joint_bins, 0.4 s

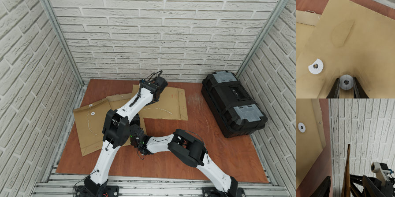R joints 63 140 87 52 53 -91, 394 155 122, 99 15 -1, 1 3 100, 52. L joints -33 133 128 -67 -29 -53, 476 85 133, 49 25 -84, 42 -91 -2, 23. Camera -120 70 889, 63 0 -78, 1 -100 1

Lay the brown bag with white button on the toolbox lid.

128 128 128 129 127 128 0 128 128 128 128 128 128 0
